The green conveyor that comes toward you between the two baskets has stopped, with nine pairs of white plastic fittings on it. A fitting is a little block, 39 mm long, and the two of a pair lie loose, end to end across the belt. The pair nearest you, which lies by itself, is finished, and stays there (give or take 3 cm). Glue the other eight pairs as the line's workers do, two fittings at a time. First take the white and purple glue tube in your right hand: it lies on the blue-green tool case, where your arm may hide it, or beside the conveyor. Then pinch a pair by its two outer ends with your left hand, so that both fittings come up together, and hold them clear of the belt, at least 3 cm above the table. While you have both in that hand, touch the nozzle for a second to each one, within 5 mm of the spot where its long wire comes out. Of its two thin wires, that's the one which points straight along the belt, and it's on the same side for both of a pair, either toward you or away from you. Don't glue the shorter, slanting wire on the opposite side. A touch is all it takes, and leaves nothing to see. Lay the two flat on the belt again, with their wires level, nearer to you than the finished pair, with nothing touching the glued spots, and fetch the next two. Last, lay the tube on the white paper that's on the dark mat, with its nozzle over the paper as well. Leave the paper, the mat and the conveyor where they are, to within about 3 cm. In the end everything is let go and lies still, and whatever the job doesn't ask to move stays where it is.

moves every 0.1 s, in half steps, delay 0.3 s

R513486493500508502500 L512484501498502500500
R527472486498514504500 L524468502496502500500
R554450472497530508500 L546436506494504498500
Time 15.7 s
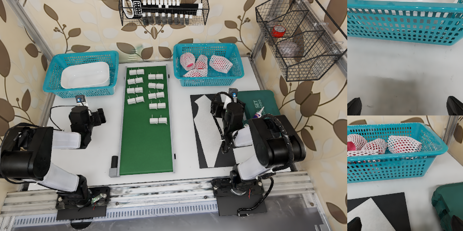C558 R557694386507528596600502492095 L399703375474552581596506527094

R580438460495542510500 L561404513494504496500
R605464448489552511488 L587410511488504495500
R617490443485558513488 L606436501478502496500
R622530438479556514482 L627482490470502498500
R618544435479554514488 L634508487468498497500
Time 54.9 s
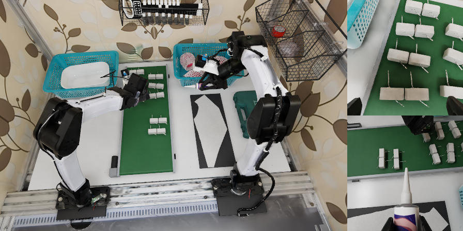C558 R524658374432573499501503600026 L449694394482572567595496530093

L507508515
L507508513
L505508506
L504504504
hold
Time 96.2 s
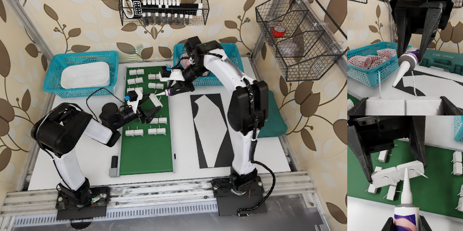C558 R494670376433573485474497596026 L480675371584495554554499416076

R500492506506500502490
R500494506
R500494504
R502496502
R502496500
R502496500
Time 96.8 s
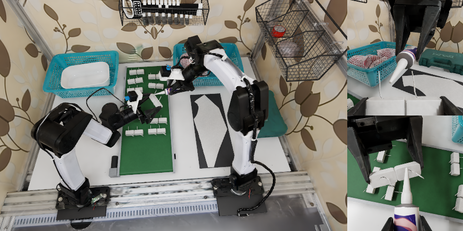C558 R493670377432572486474495596026 L480675371584495554554499416076

R502496500
R502496498
R502496498
hold
hold
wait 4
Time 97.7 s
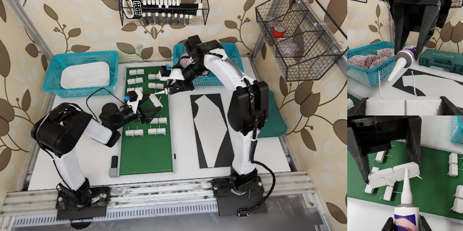C558 R493669377432572486474493596026 L480675371584495554554499416076

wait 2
R498506502
R496508506
R495514508496500500490
R493518511
R493524511494500498490
R493530513492500497490
R493534513492500497490
R495538512490500497490
R493536509490500497490
R495536510490500497490
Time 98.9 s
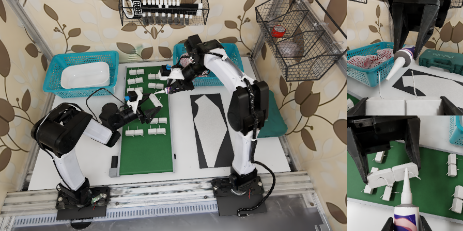C558 R493669378432572487474493596026 L480675371584495554554499416076

R493536507490500497490
R495532508492500497490
R495528508494500498490
R495526508494500498490
R495526508494500498490
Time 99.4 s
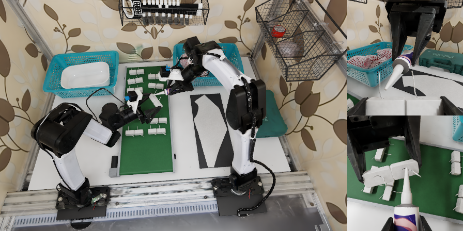C558 R493672378433572485474496596026 L480675371584495554554499416076

R495526508494500498490
R495526508494500498490
R495520508
R498510506
hold
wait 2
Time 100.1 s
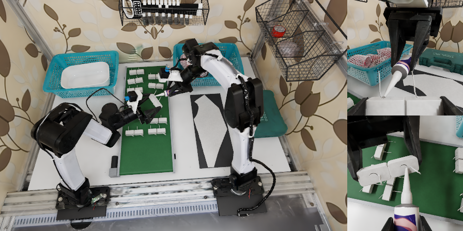C558 R492675379434573483474499596026 L480675371584495554554499416076

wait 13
R500484496504500502490
R503468492508500503490
R505436486515500507490
R510406481523500510490
R543396488525502512490
R575402494523502510490 L500506498
R613434491506516504490 L500508498
R636462485488528499490 L500508498
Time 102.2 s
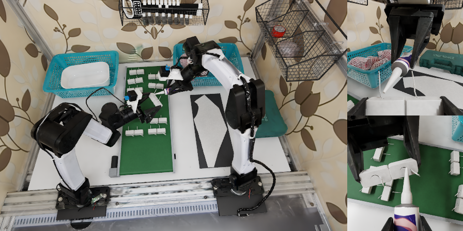C558 R493668379432572488473491596026 L480674371584494554554500416076

R625476466476534498490 L501512492492492503490
R606482453472534498490 L501516486486486505490
R574484450474528498490 L504524472471474508490
R554486454478522498490 L505534464459462511490
R529488462484514499490 L501548460447450514490
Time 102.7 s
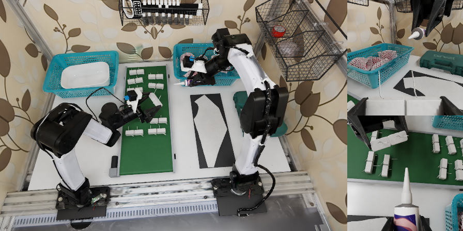C558 R518661381431573500493493599026 L480673370583494556556499417076

R515490469488508499490 L495564461436440517490
R508492475492506499490 L485580467428432520490
R506492476494504500490 L477594468424426524490
R506492478 L472596470423424528490
R506492478 L471588467427422528490
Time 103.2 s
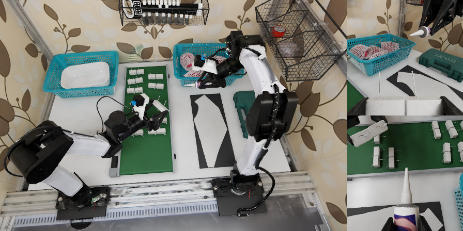C558 R523660378432573500500501600026 L486671360572507569569486429076

R506490480 L465582461429422528490
R503492488 L458584452431422530490
R502498494 L450594452435426535490
L442610449436432541490
R500504500 L427628456450448546490
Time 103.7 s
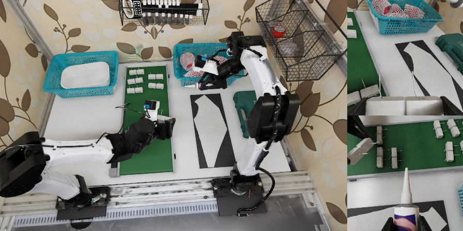C558 R524659375432573499502502600026 L491677350544544578589470467076

L419630463464462549490
L422622473478476548490
L435608481484484545490
L451582486491490537490
L457566488493494532490
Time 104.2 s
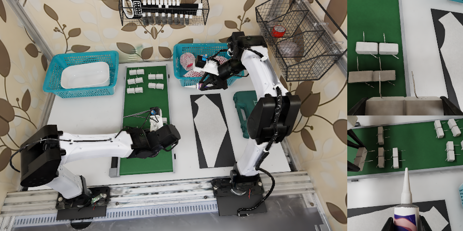C558 R524659374432573499502503600026 L487693343513572568598480502076

L461552491496496528490
L462548493498496526490
L464542493498496524490
L464536493498496522490
L466530493500496520490
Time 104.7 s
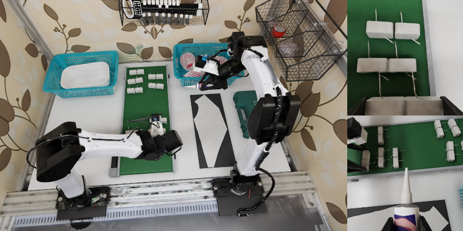C558 R524659374432573499502503600026 L484703341502577564599492506076

L466528493500496520490
L466528493500496520490
L466528495500496520490
L468524493499496518490
L476516496499498514490
L486506497500498506490
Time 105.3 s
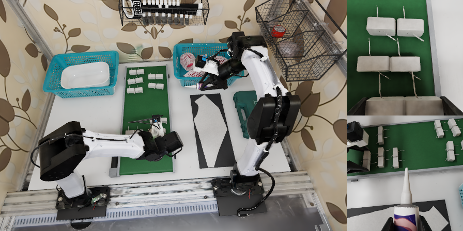C558 R524659374432573499502503600026 L483705341499577563600496507076

L494502500
hold
hold
hold
hold
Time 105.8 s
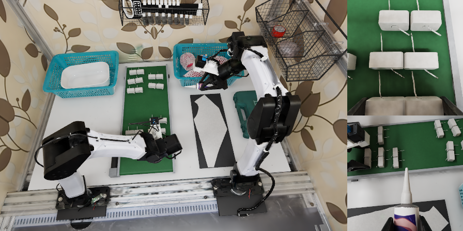C558 R524659374432573499502503600026 L479708340493577563600503508076

L502498500500500500519
L502498500500500500519
L502498500500500500514
hold
hold
hold
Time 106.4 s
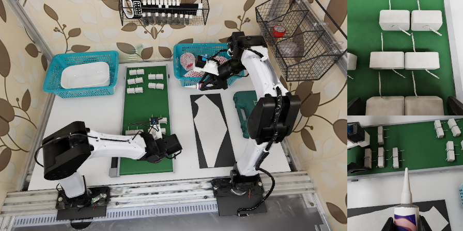C558 R524659374432573499502503600026 L479708340493577563600503508093

L504478500503500492500
L504458500505500486500
L504424502510500475500
L504396504513500467500
L487394539515500469500
L470408572514500475500
L446448614509500491500
L440476638504502500500
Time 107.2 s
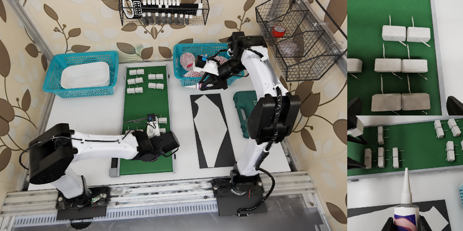C558 R524659374432573499502503600026 L480695341503574568599489508093

L448488646504508504500
L457488651503512506500
L469484658506516504500
L470476664508516503500
L468474664510516503500
